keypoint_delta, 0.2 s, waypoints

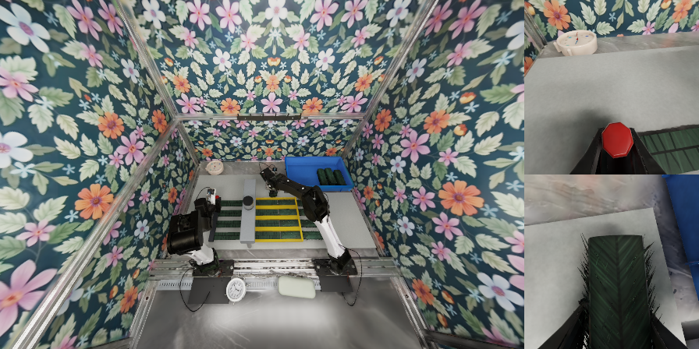R 76 864 602, 8 85 53, 99 -1 -14, 49. L -284 835 484, 12 45 89, 99 0 -13, 25. Camera 898, 0 77 63, 100 0 0

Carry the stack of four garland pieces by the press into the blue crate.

R505510499525505491475504498 L501498503493500501520500499
